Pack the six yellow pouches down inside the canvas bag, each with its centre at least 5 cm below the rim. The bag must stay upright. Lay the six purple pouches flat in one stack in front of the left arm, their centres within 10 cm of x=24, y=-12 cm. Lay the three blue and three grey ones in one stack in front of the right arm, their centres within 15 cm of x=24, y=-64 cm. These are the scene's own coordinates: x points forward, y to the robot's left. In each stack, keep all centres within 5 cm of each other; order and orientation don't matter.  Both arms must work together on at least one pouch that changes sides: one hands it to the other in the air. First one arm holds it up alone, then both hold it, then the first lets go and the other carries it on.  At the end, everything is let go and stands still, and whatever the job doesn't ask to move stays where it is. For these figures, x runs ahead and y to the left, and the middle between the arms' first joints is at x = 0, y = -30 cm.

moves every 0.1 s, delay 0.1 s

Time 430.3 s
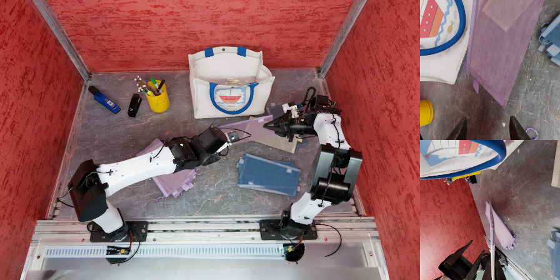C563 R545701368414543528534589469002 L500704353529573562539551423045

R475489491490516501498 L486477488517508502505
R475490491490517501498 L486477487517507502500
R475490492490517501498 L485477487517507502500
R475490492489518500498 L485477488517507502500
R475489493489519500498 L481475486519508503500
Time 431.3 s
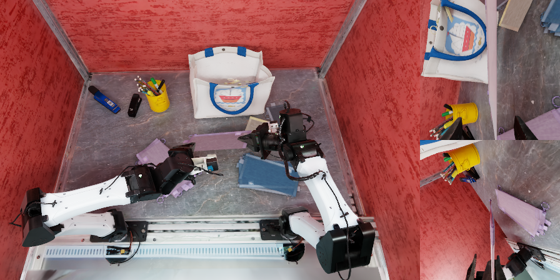C563 R522690351422550537523578442002 L487691341540551576519577439049

R499501512500509500498 L507507516
R503501514502508500498 L510511521
R503501514503506500498 L511512522
R502500513504505500498 L512509517
R502500513504504500498 L513506514501501497500
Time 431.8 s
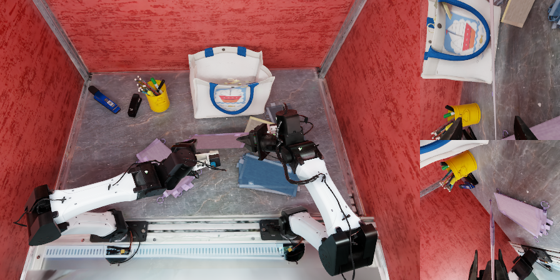C563 R522690351424552539520576438002 L488694347537551577518578440049

R502499512504503500498 L512505512501501497500
R501498509504502501498 L510505511
R500498507503501501498 L509506510
R500500505 L508504509
R500500503 L508505509500500498490
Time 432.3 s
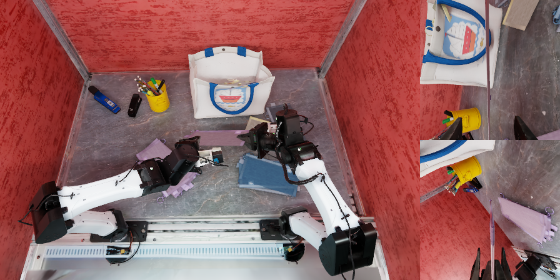C563 R522690353425550543518578440002 L490696350539550577518578440049

L508506510500500498490
L507505509500500498494
L506504507500500498479
L505502504500500498479
L505502503500500499489
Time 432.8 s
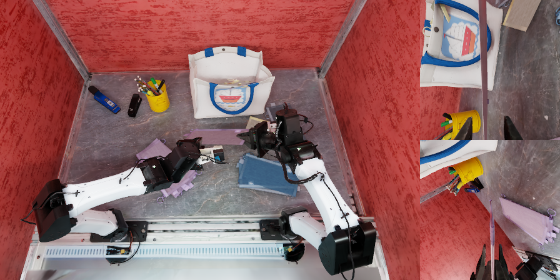C563 R522690354425550543518579441002 L491697351539550577519578440020

L504503503
L504503503
L503502503
L502500502501499499481
L501499502501499499481
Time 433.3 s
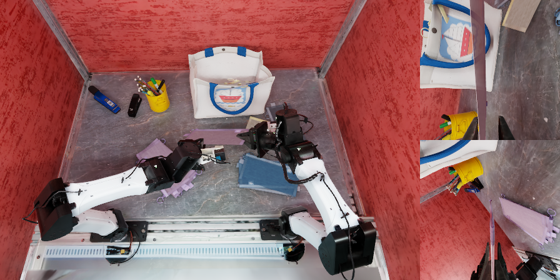C563 R522690354425550543518578441002 L492698352539550577519578440006

L501499501500500499494
hold
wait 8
R500499499500500500517
R500499499500500500517
R500499499500500500513
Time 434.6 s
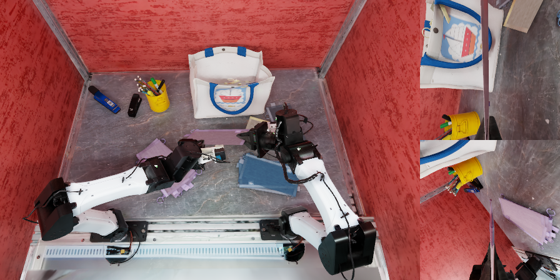C563 R522690354424550543518578440017 L493697352540550577519578440002

hold
hold
hold
R504498500500501499520
R507497499500501499520
R514491494501501499512
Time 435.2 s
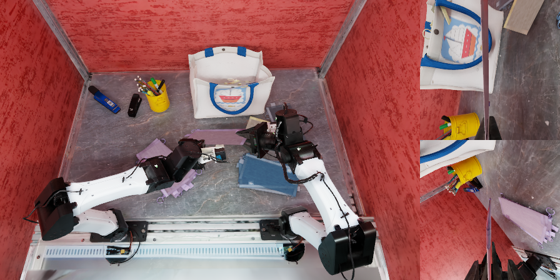C563 R522691353425551542518577439037 L493697352540549577520578440002

R521484490
R526476485
R528473481503498500500
R531483488503498499500 L487504494501499503498
R533495496503499497500 L475507489503498505498
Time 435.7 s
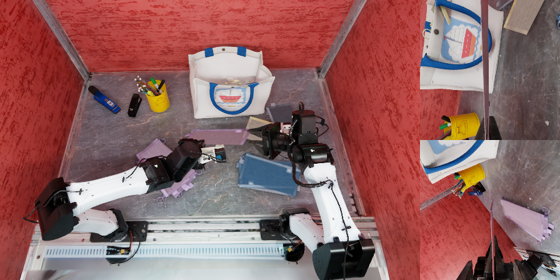C563 R534684350427550547515579441038 L493698352540550577520578440002

R534509502504500496500 L463513485504496508498
R533516506505500496500 L458514485506495509498
R532518507507500496500 L460514487506496510498
R531523507507500496500 L460517487506496510498
R531526508506501496500 L459517488506495510498
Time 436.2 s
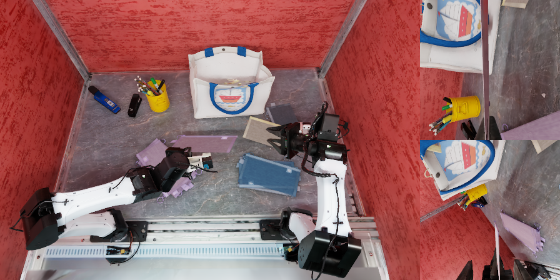C563 R549689354433550554515581443038 L478703347532549581516582445002

R531525509507501496500 L460518488506495510498
R531525511509501496500 L460518488507495511498
R532525512510501495500 L460520488507495511498
R531525513510501495500 L461520488506495511498
R531525514511501494500 L461522489506495512498
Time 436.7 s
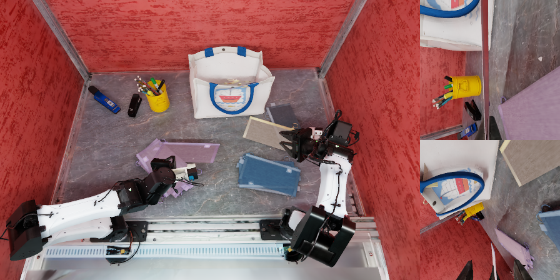C563 R563701357439551561514582445038 L463711342522546586511586451002

R531525514511502494500 L461523489506495512498
R531525514511502494500 L461525489506495513498
R532525514511503494500 L464524491505495512498
R532526515511503494500 L468521492505495511498
R531526514511503494500 L471520493505496510498
